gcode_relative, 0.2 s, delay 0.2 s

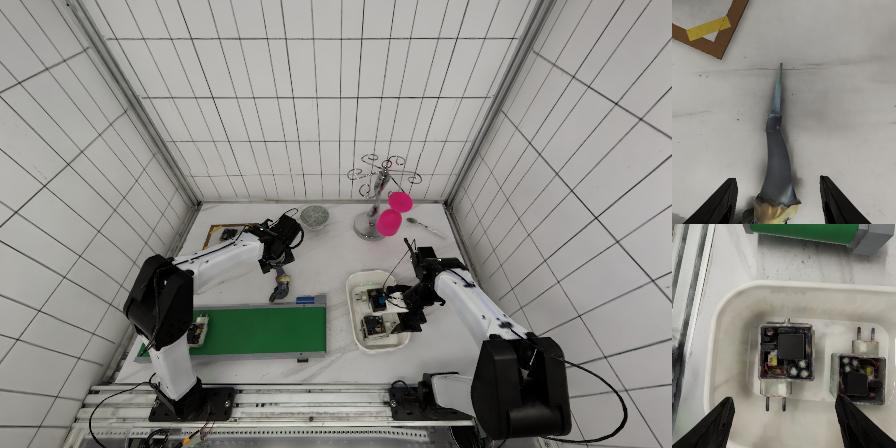R 193 -218 102, -9 47 -88, 99 17 -1, 77. L 390 138 85, 38 18 -91, 45 -89 1, 57. Camera -54 -65 800, 65 0 -76, 0 -100 0

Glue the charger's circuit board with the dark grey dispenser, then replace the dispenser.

T1 G91 G1 X0.0 Y0.0 Z0.0 A0.0 B0.0 C0.0 S77.7
T2 G91 G1 X-0.2 Y0.0 Z-1.4 A0.1 B0.1 C0.0 S55.6
